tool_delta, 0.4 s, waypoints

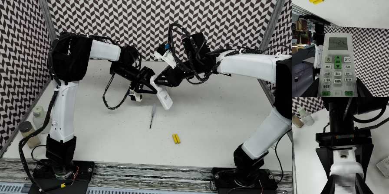R 51 496 671, -75 58 31, 45 11 89, 29. L 45 538 673, 87 26 -43, 42 10 90, 53. Camera 707, 0 66 75, 100 0 0

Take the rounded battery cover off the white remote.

R512499484500501499499 L500500501501500501460
